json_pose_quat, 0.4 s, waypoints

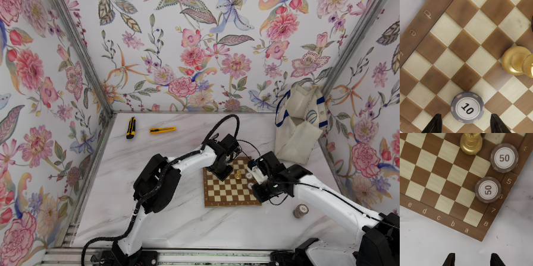R 228 -174 102, 25 13 -96, 46 -89 0, 36. L 337 -36 53, 18 -20 -96, -72 -70 1, 49. Camera -123 54 888, 64 1 -77, 1 -100 0
{"right": {"position": [0.228, -0.174, 0.102], "rotation": [0.034, -0.962, -0.234, -0.138], "gripper": 0.036}, "left": {"position": [0.337, -0.036, 0.053], "rotation": [0.057, 0.914, -0.384, 0.120], "gripper": 0.049}}

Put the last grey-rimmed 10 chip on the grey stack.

{"left": {"position": [0.337, -0.040, 0.032], "gripper": 0.048}}
